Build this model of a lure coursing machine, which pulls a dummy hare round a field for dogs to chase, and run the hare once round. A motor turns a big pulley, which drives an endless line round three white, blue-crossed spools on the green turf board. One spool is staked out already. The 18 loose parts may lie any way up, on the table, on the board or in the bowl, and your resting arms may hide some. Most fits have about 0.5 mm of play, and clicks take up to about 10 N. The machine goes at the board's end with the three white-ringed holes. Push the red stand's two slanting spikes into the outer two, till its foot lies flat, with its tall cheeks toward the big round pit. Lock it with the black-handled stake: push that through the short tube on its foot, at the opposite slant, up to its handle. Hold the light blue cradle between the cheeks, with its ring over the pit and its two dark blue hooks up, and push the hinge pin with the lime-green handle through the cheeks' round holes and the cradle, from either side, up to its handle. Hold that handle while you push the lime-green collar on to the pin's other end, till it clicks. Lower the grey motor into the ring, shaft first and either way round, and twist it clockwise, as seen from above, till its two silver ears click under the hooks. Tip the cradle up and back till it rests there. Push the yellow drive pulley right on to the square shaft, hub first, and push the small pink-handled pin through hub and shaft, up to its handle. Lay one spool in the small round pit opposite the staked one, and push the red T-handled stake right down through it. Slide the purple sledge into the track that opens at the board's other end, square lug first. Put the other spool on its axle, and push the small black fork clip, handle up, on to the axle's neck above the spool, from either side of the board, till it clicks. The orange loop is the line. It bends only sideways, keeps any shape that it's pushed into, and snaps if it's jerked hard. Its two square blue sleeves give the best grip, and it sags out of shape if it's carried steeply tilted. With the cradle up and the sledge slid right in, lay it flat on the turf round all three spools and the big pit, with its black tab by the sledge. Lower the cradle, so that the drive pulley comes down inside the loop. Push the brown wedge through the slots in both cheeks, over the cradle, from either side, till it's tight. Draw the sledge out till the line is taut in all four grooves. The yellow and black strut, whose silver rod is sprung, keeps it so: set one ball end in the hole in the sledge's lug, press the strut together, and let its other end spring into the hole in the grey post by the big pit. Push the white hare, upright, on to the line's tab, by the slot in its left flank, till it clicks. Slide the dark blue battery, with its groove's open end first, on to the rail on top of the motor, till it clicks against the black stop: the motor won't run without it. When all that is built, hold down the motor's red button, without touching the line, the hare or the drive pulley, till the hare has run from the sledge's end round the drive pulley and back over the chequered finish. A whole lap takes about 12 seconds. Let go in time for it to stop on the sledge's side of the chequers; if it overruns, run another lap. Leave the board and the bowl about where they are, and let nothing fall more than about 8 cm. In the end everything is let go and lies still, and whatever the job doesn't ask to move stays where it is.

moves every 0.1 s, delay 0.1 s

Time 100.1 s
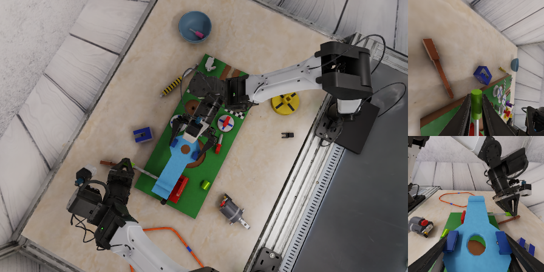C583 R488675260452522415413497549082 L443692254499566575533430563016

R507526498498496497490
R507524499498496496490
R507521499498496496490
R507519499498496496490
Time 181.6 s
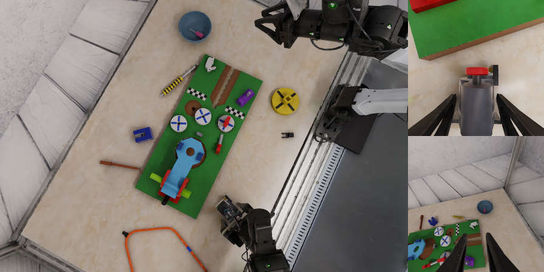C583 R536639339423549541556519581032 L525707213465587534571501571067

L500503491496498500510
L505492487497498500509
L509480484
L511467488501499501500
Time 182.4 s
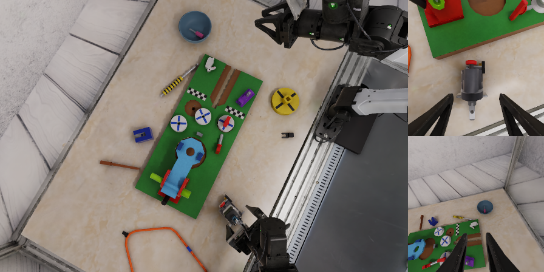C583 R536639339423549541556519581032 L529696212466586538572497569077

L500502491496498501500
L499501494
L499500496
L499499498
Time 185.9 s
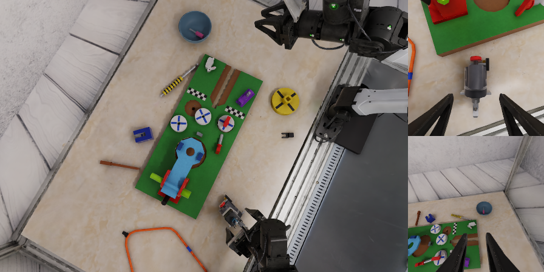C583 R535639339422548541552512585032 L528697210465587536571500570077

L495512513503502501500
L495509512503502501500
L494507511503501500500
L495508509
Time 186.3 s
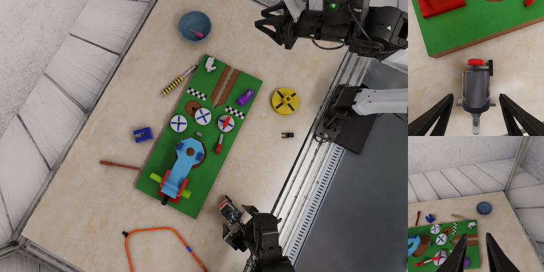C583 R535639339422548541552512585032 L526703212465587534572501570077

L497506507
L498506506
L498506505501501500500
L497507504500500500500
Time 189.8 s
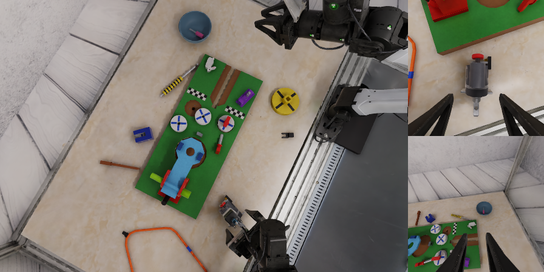C583 R535639339422548541552512585032 L529697209465587534572501570076

hold
hold
R500500500501499498500 L502493501
R500500499503497498500 L504489501502501500500
R500500499504497497500 L504486501
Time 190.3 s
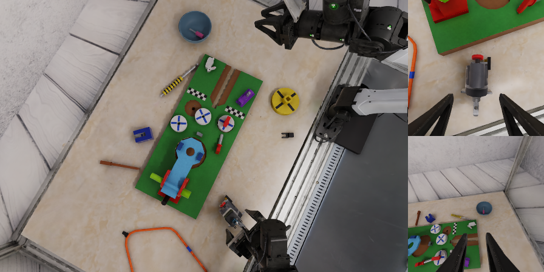C583 R535639339422548541552512585032 L529696209465587535572501570076

R500499500504497498500 L503491499
R500500500503498498500 L500499497
L498506497
L497510497498499499500
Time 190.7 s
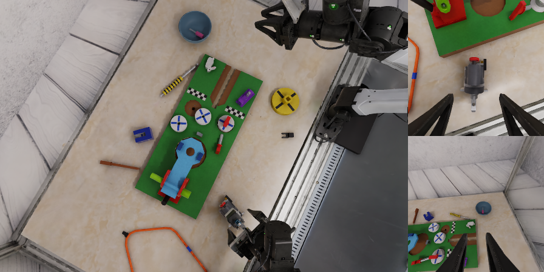C583 R536639339422548541550508586032 L530693210465586537572500569076

L497512498
L496515498
L498514497
L499512497
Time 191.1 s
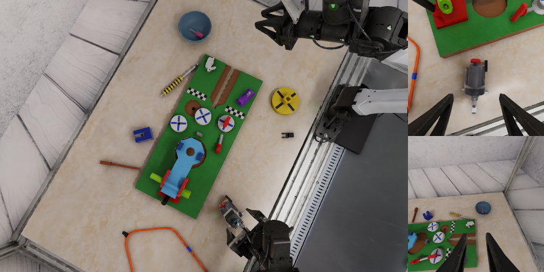C583 R536639338423549540550507586032 L528693210465586537571499570076

L501509498
R499498500 L501508499
R499498500 L501508498
R499498500 L501508498
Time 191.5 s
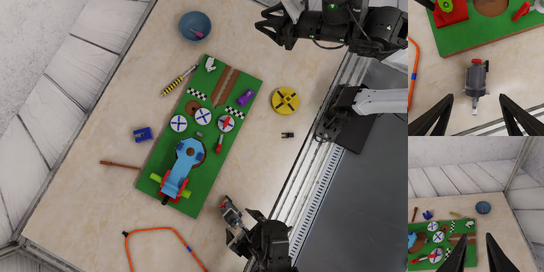C583 R536640338423549540550507587032 L528694210464586537571499570076

R499497500 L501507498
R500497500 L502505499
R500497500 L501502500
R500497500
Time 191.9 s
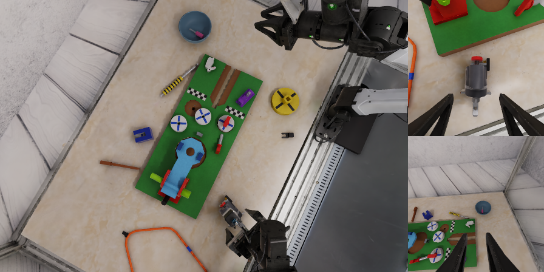C583 R536640339423549540550507587032 L528696209466587536572500570076

R500497500
R500497500
R500497500
R500498500
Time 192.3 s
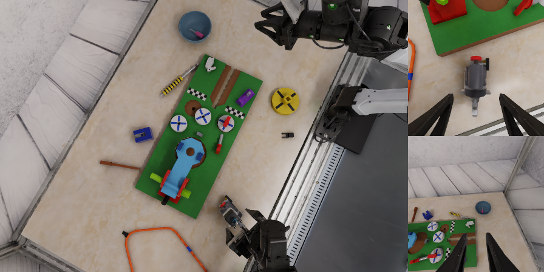C583 R536640339423549540550507587032 L529696209466587536572499569076

hold
hold
hold
L496507506501501501500
L493513511502503501500
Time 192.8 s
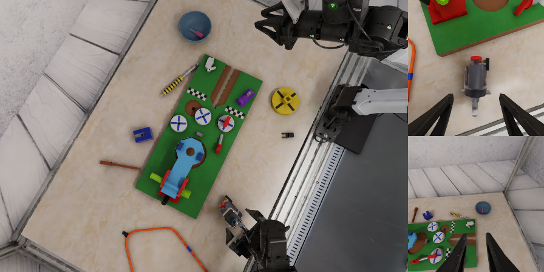C583 R536639339423549540550507587032 L528696210466587536572499569076

L494514512502503501500
L495511513503503501500
L496508513504503501500
L495508511503502501500
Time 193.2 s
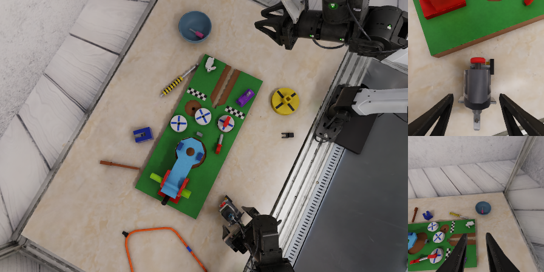C583 R536639339423549540550507587032 L526702211466587534573501569076

L496508508
L498505508
L498505506
L498505505501501500500
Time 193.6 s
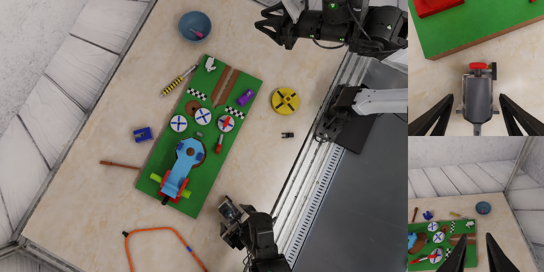C583 R536639339423549540550507587032 L525705212466587535573501568076

L497507504
L498506504
L499503503
L500500503
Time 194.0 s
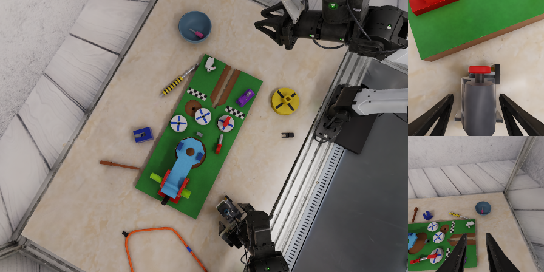C583 R536639339423549540550507587032 L524707212466587534573502568076

L500499503
L500499503
L501499502
hold
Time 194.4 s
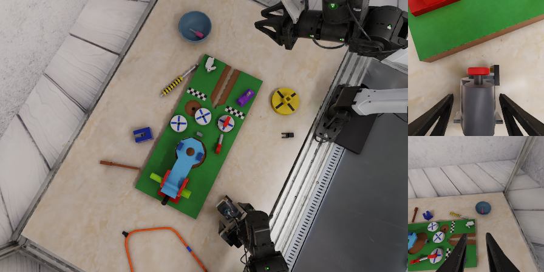C583 R536639339423549540550507587032 L524707213466587535574501568076

hold
hold
L500500501500500500460
L500500501500500500460
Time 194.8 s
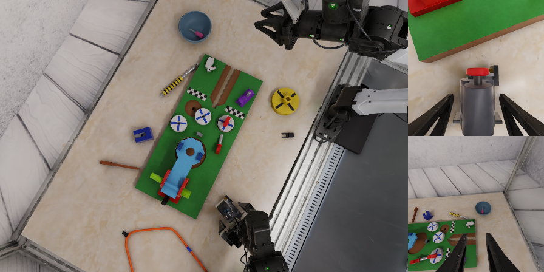C583 R536639339423549540550507587032 L524707213466587536574501568072

L500500500500500500460
L500500500500500500460
L500500500500500500460
hold
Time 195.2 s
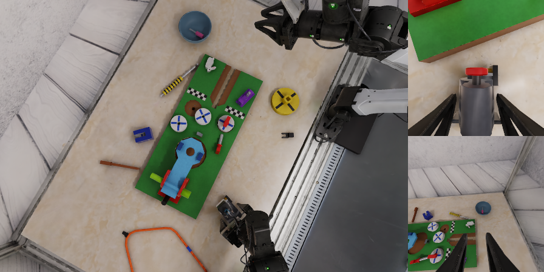C583 R536639339423549540550507587032 L524707213466587536574501568067

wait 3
L500502495497499500514
L501504491495498499510
L505493486495498499509
L509481483496498500500
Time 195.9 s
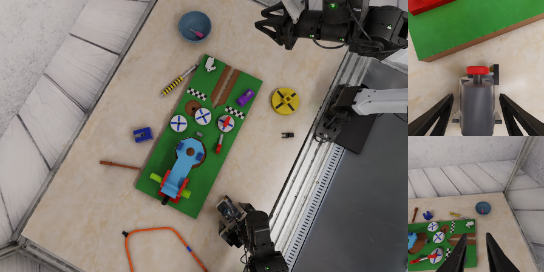C583 R536639339423549540550507587032 L525708212467588534574502568077

L511466488500499500500
L511458493503500501500
L506471493
L502487491498498501500
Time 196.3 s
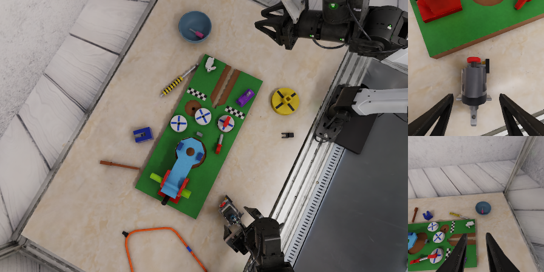C583 R536639339423549540550507587032 L528698211468586539575499566076

L499497490496497501500
L498498494497497501500
L498496497
L498495499
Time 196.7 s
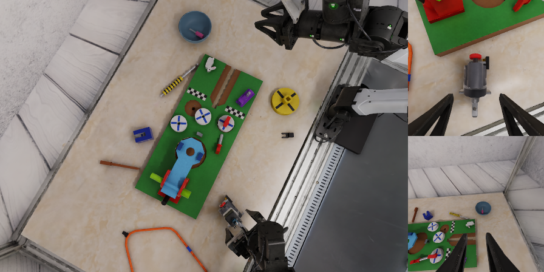C583 R536639339423549540550507587032 L529697209467587537574499567076

L499495500
L499496501
L499498500
hold
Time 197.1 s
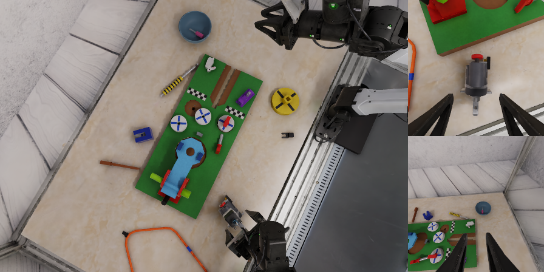C583 R536639339423549540550507587032 L528696208466587536573500568076

hold
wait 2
R500500500501499500500 L502494501501501500500
R500500500502499499500 L503489502
R500500500502498499500 L505487502502502500500
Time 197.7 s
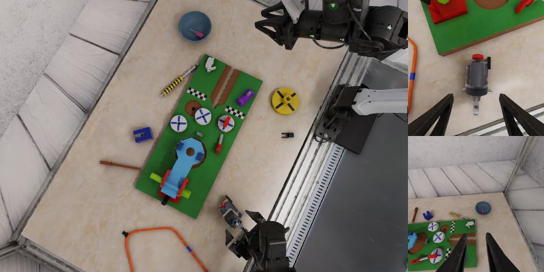C583 R536639338422549540549507587032 L528695208466587536573501568076

L504492500
L501501498
L499506497499499500500
L498509498
